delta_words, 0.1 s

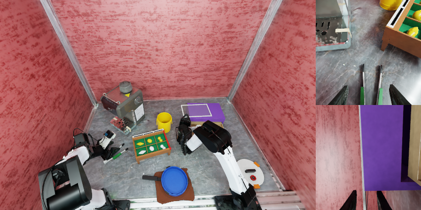R 186 723 595, 31 0 95, -1 100 1, 25. L -264 725 381, 53 63 57, 73 0 -68, 56. Camera 803, -1 71 70, 100 2 0

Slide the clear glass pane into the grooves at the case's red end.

R left 3 up 2 away 5 ccw 1 tipright 1 open 1 L right 0 open 1
